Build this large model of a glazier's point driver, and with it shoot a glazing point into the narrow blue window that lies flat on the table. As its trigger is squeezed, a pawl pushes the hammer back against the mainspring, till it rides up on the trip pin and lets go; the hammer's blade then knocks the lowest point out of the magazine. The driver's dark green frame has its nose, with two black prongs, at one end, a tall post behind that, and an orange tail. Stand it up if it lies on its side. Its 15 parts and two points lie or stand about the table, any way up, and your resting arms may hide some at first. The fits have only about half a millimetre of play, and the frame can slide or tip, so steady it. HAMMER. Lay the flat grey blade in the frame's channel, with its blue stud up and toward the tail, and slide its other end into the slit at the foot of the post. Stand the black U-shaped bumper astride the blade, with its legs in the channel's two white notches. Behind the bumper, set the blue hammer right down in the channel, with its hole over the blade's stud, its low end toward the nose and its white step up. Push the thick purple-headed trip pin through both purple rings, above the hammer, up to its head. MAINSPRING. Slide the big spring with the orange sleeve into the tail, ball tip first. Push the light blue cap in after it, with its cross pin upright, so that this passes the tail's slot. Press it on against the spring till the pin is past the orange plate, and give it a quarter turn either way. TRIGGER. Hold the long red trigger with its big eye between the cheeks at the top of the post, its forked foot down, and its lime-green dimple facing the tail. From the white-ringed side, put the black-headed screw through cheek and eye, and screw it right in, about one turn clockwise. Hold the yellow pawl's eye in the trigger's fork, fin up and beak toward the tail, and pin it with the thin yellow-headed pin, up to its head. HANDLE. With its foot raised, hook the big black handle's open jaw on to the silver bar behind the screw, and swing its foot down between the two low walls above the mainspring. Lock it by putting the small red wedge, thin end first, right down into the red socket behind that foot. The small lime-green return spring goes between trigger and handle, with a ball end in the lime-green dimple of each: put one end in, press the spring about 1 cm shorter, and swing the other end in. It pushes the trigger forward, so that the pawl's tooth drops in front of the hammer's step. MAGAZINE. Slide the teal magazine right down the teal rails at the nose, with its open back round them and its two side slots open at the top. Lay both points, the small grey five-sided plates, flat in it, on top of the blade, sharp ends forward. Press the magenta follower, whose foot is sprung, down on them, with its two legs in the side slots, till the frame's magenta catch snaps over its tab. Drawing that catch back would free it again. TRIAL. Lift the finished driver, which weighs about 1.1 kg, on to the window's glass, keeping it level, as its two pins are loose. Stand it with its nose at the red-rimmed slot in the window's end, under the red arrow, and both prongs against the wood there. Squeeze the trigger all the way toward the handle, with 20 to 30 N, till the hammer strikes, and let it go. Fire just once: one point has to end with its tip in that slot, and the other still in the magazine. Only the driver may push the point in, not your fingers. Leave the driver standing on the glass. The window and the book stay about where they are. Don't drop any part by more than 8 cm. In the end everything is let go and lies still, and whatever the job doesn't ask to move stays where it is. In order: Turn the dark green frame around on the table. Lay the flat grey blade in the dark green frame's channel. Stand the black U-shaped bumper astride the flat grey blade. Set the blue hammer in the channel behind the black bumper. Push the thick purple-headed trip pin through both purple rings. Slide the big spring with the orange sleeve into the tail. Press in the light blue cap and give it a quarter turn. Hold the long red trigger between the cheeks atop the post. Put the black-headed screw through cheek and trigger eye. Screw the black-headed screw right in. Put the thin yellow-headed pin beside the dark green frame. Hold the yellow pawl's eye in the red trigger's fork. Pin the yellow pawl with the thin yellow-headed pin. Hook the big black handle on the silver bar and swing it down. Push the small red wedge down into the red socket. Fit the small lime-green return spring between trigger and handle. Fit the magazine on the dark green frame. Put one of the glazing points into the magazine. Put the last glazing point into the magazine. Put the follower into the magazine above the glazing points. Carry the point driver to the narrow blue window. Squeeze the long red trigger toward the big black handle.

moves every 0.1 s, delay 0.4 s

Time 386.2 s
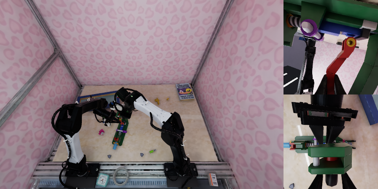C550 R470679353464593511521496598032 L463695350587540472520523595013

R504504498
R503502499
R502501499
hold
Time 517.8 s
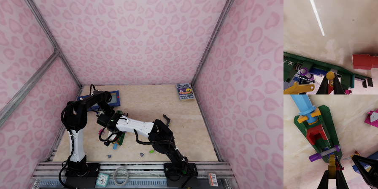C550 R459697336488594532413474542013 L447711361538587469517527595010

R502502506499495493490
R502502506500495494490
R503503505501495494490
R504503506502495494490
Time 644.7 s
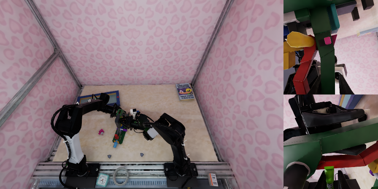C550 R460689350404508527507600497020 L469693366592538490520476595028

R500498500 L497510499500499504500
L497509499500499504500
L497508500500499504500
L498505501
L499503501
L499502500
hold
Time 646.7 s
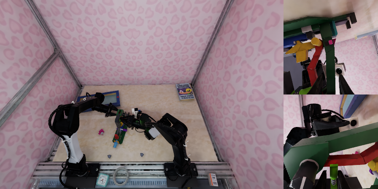C550 R464687351405507529507600497019 L459693366589545493520475595031

R514505488510495490500 L462497493520508521508
R510511488513494485500 L461500492520508521511
R509519488514494481500 L461504490519508522507
R509526487514494477500 L461506490518508522506
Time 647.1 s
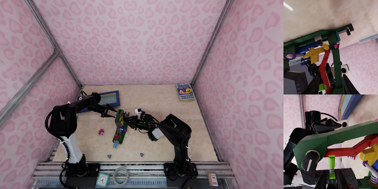C550 R470686349405508530508600498019 L450694365582558496529466589043

R509529487514494475500 L460506491518508522500
R509531486514494475500 L460504494519509522500
R508531486514494474500 L459504496520509522500
R508531488515495474500 L459503498521509523500
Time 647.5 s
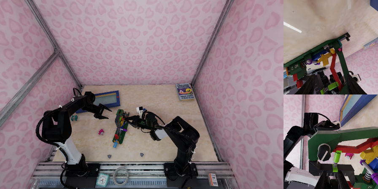C550 R473684348405514529519597516019 L439694362568573504542456579055

R509528490515495474500 L459503499522509523500
R509525491516495475500 L458502501522509523500
R508522492516495475500 L457501503522509523500
R508522492517495476500 L455503506523509523500
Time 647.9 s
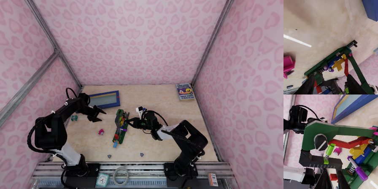C550 R476688345409528529537587533019 L427696359554583513556454569056

R509521493517495476500 L453505508523509524500
R510521494517496476500 L450507511523510524500
R510519494517496476500 L449507514524510525500
R510518495517496476500 L448506516524510525500
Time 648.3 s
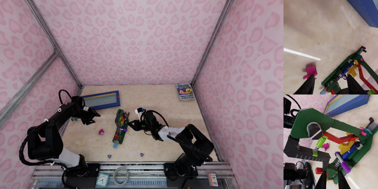C550 R478691343415541531552570549019 L416697356538589525569455556056

R510517495517496476500 L448504516525511525500
R511517496518497476500 L447501518526511526500
R512516496518497476500 L446499519527511526500
R512515496518497476500 L447498520527512527500
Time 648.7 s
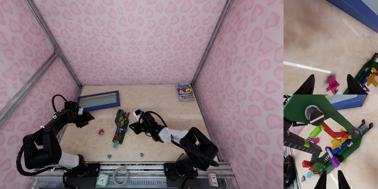C550 R481695342423552536562548562019 L402703354523590538581460544056

R513516496517497476500 L446495521527512528500
R514517496516498476500 L449493522527513527500
R514517497515498478500 L454494522525512525500
R513516497512499481500 L464493521521511521500
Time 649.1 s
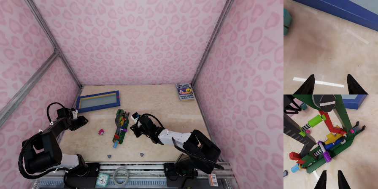C550 R483697340432558544565523572019 L387709353510585552590470533056

R513516497511499482500 L470490520519510519500
R513517495509499483500 L473487519518509517500
R513517494508499484500 L475488517516508515500
R513517494506500485500 L479490514514507513500
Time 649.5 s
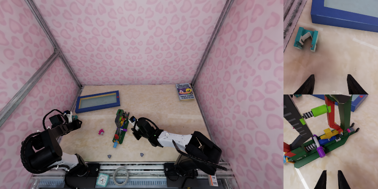C550 R485698340441561552565498576019 L374712354499576565596482522056

R513517495505500487500 L483490513512506512500
R512516495504500488500 L485490512511505511500
R512517495503500489500 L485490511511505510500
R510515494502500490500 L486491511510504509500
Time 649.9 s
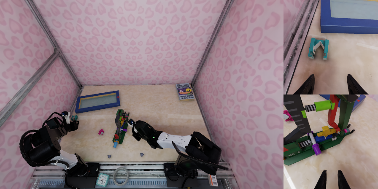C550 R486699339446562558562483576019 L368713356496568573598490515056

R509515494501500492500 L487491510509504509500
R508515494499501494500 L488491509508504509500
R508514495499501494500 L490491509507503507500
R507513495498501495500 L491492508506502506500
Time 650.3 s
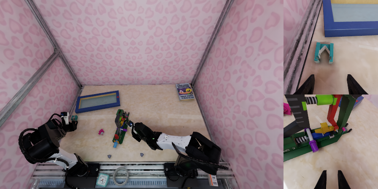C550 R487699339450562561560475575019 L365713357494564577599494512056

R506513495498500495500 L494492508506502505500
R506513495498500496500 L494492508506502505500
R505511496498500497500 L494492507505502505500
R503507497 L494493507505502505500
